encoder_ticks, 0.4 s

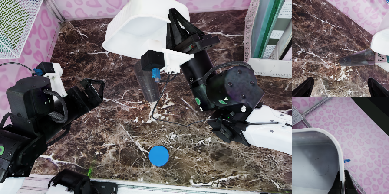R joints 53 88 54 62 24 -68, 323 20 390, 81 42 42, -6 -65 76, 5. L joints -14 40 48 -44 0 -39, 241 246 229, 77 -19 -61, 20 -84 51, 92. Camera -4 -2 710, 42 17 -89, 7 -98 -16
2656,3055,2660,2753,2318,1274,5,1889,2503,2591,1543,2046,1601,92

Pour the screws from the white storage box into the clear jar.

2655,3054,2660,2743,2313,1276,0,1889,2503,2591,1543,2046,1601,92
